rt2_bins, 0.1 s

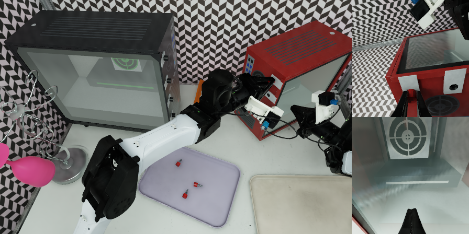R 489 -322 152, 86 51 -11, 51 -86 -2, 0. L 470 -203 289, 51 -86 0, 14 8 -99, 14. Camera 2 -2 725, 62 9 -78, 5 -100 -8

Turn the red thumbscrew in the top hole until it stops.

0 128 128 128 128 128 128 255 128 129 128 128 128 127 157
